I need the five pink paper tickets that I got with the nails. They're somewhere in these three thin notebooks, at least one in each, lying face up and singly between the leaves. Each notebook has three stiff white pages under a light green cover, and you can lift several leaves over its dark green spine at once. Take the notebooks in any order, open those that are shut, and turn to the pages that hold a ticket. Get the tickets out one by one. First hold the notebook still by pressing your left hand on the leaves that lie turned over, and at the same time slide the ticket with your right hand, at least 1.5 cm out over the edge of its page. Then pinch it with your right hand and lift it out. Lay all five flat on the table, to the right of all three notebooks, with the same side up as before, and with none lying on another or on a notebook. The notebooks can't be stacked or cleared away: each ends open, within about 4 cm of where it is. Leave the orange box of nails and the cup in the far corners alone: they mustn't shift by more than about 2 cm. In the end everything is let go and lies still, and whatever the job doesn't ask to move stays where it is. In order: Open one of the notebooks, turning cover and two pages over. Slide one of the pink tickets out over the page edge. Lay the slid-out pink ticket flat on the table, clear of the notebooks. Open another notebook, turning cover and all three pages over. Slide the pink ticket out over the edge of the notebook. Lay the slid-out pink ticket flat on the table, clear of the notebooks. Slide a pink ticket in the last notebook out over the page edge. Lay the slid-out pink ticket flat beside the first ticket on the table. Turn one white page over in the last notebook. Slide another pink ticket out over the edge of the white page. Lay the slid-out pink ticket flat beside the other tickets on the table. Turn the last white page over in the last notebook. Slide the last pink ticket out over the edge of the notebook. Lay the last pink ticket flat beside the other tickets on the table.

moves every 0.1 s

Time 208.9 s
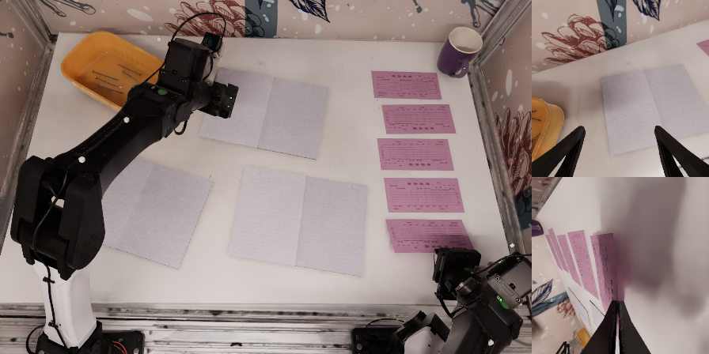C567 R598705292503577564493564423001 L482683379528572564592500460085

R504507497497503498516
R502509496497503498516
R502508496497502498512
R505504498498502497500
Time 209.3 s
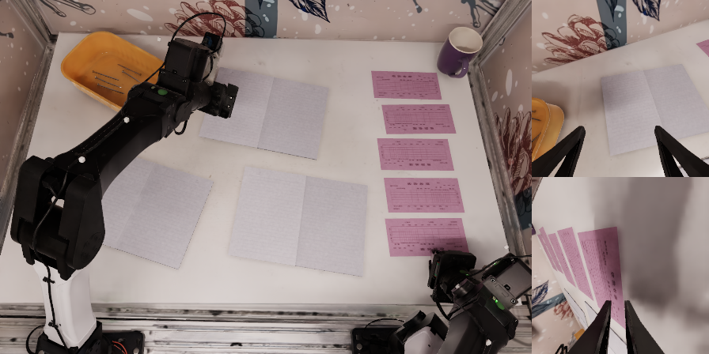C567 R596708290502579562491562422016 L482683379528572564592500460085

R508500500499502496500
R508500500499502496500
R508500500499502496500
R508500500499502496500
R507500500499502497500
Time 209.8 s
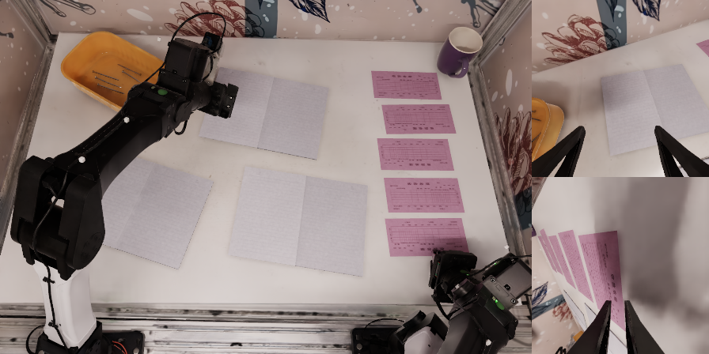C567 R597708290504579561492561421016 L482683379528572564592500460085

R504500500
R502500500
hold
hold
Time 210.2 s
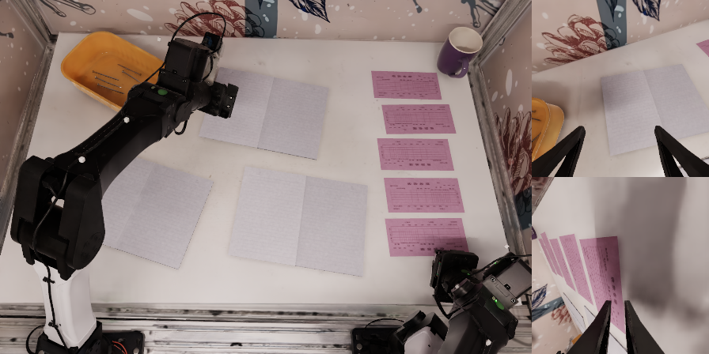C567 R598708290506579561492561421016 L482683379528572564592500460085

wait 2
R499501495
R499503490
R498493487
R496483486
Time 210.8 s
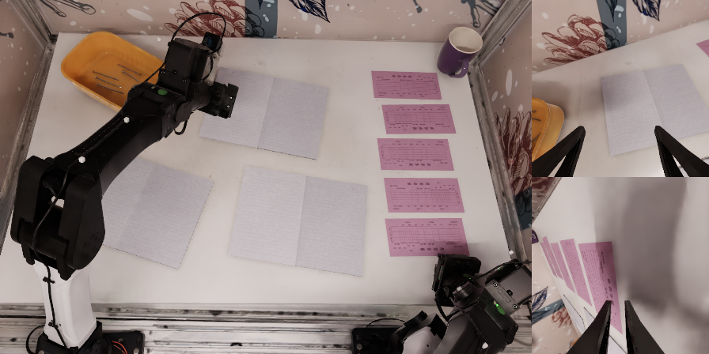C567 R599708288508579560490561421016 L482683379528572564592500460085

R494463493500496502540
R495445501501496501540
R494435506501496501540
R491437505500497503531
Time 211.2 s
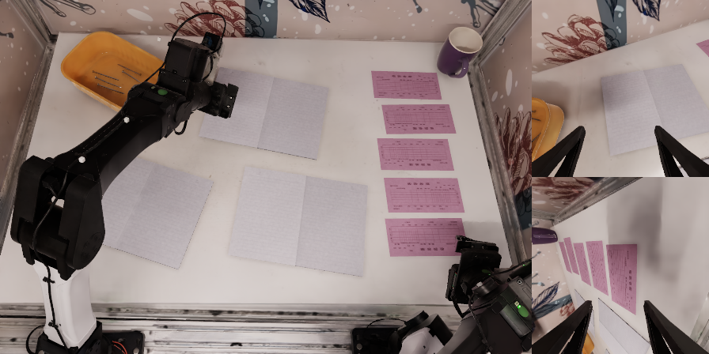C567 R601690289510577563495564423072 L482683379528572564592500460085

R489461501498498505521
R490483496497500506506
R491500493496501507500
R493501495497501505500
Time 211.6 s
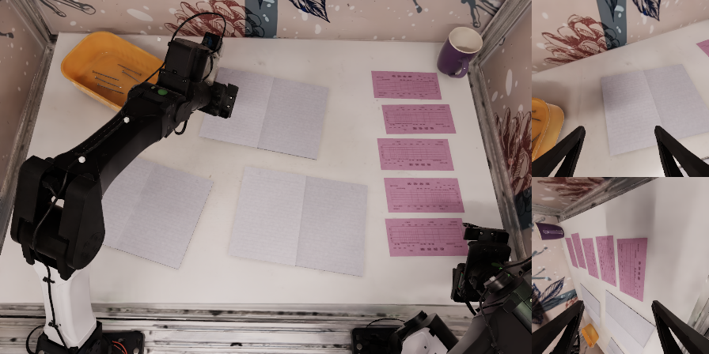C567 R599684289507578562494563422085 L482683379528572564592500460085

R497499497498501503500
R498497498
R499497499
R500496500
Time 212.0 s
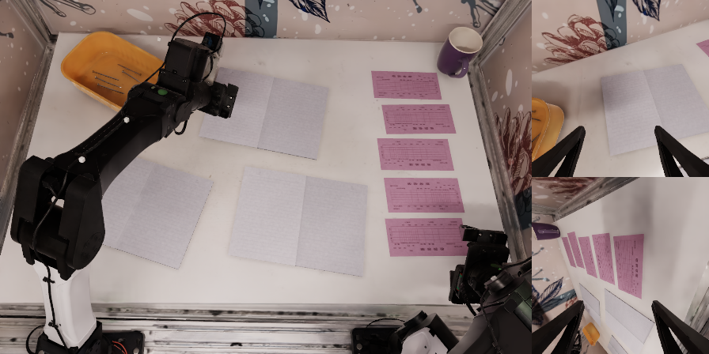C567 R598684288506579561492561421085 L482683379528572564592500460085

R501497501
R501498501
hold
hold
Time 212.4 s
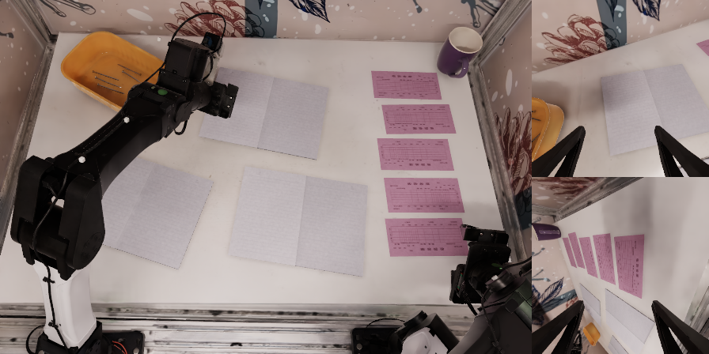C567 R598683288506579561492561421085 L482683379528572564592500460085

hold
hold
hold
hold
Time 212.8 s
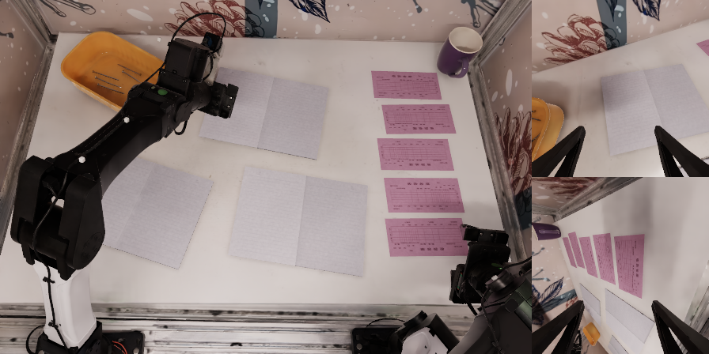C567 R598683288506579561492561421085 L482683379528572564592500460085

hold
hold
hold
hold
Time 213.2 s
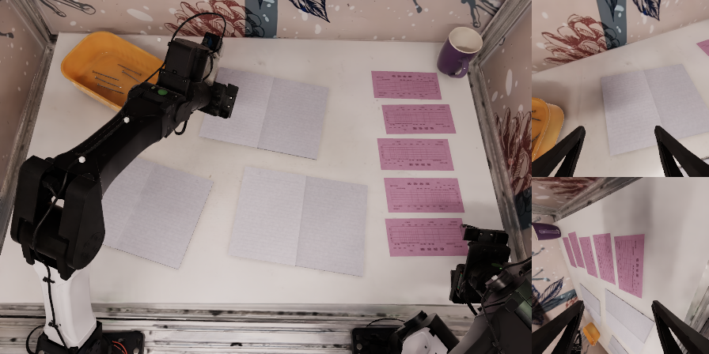C567 R598683288506579561492561421085 L482683379528572564592500460085

hold
hold
hold
hold
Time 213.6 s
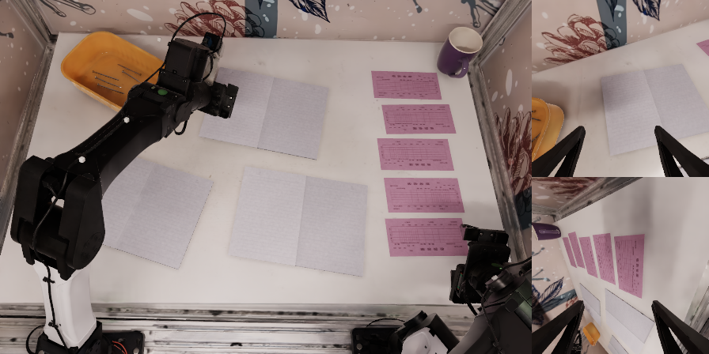C567 R598683288506579561492561421085 L482683379528572564592500460085

done
